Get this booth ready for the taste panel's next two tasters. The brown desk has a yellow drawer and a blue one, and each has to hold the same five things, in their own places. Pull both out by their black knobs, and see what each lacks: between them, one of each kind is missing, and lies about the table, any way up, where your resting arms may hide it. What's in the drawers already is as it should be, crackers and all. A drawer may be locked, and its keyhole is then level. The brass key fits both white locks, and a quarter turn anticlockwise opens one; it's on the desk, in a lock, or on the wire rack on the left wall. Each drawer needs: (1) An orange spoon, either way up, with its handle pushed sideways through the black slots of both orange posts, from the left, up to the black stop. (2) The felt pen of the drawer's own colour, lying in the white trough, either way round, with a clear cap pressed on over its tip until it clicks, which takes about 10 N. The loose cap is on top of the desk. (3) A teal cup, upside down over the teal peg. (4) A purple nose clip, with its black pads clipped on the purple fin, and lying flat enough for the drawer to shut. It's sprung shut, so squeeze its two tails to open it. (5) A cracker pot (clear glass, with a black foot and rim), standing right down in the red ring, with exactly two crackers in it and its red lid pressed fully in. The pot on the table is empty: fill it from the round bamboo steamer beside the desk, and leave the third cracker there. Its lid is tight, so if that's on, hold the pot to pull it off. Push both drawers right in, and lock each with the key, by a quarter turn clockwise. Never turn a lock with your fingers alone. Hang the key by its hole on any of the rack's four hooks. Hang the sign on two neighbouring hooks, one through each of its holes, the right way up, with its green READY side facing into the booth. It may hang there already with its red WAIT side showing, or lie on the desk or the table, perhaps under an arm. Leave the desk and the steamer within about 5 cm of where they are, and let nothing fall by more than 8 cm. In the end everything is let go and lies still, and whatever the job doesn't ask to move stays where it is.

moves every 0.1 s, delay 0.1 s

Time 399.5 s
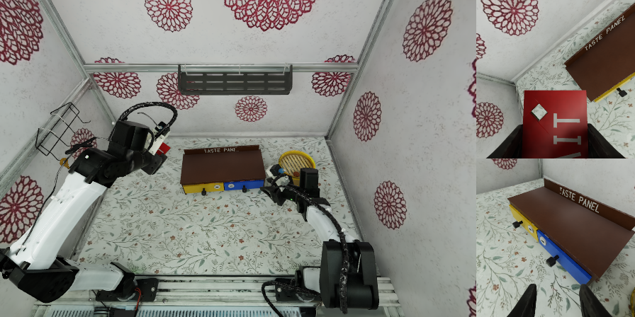C551 R523682368427541555560499580041 L428637369499564577579548461061

L537521489483501488490
L538523487482501488490
L539525485481500488490
L537524487483500490490
L536532488483500490490
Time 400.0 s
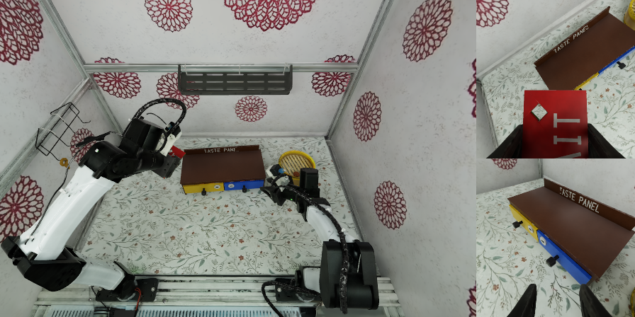C551 R523682368427541555560499580041 L443640363514574565586524454061

L534539488482500491490
L530539490484501493490
L526550493485501496490
L522557497487501498490
L517549500491501499490
